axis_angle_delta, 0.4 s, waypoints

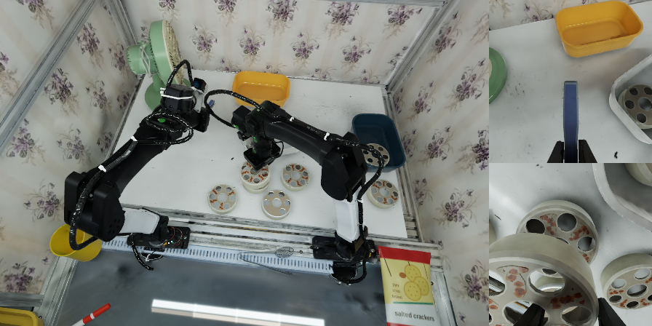R 235 -24 109, -4 -6 -100, 65 -76 2, 41. L 366 177 210, 74 -26 -62, -33 -94 0, 10. Camera -196 8 894, 49 3 -87, 7 -100 0

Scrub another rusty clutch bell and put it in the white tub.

right position: 6.5 -9.4 4.0; rotation: 0.19 -0.11 0.98 17.5; gripper: 0.0
left position: -7.0 -11.3 -1.0; rotation: 0.02 0.03 -1.00 19.3; gripper: 0.0
